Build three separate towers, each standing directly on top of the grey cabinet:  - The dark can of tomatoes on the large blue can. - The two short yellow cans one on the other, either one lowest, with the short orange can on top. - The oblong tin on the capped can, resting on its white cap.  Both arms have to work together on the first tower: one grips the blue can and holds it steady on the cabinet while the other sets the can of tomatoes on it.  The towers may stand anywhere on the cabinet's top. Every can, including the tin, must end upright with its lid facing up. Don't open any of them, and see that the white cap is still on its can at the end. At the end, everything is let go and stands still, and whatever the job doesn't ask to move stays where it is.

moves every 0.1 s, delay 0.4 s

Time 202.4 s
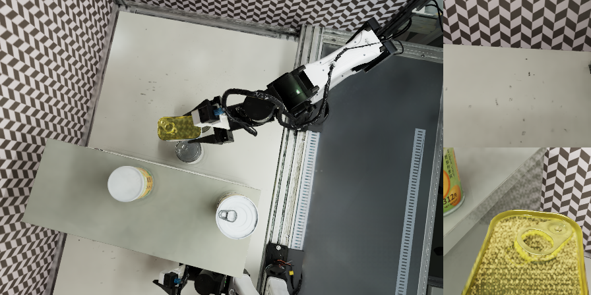C585 R474663274405525480479498598055 L445732178402516510510501599095

R494455489498489505490
R501472491498492505490
R505483493499494505490
R504482495498495506490
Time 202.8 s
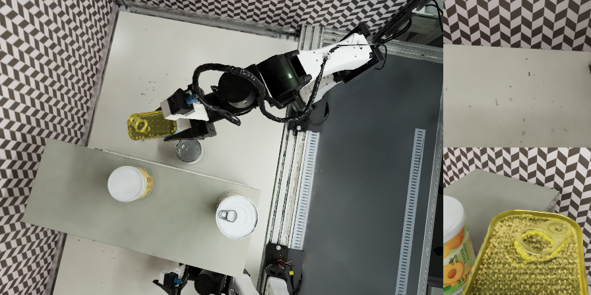C585 R464643272407524471470500595055 L445732178402516510510501599095

R502477495497496508490
R501473496497497510490
R501473497497498510490
R500474498497499510490
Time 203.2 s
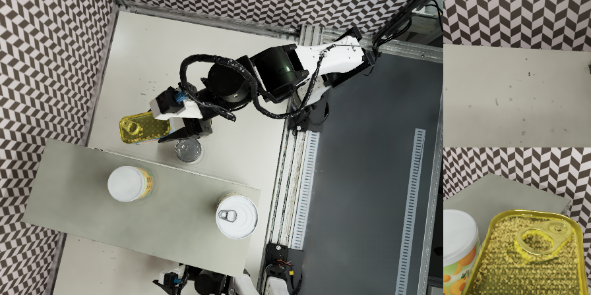C585 R464642271410529467466500594055 L445732178402516510510501599095

R499478499497499509490
R499483499497500507490
R500489500498500504490
R501494501
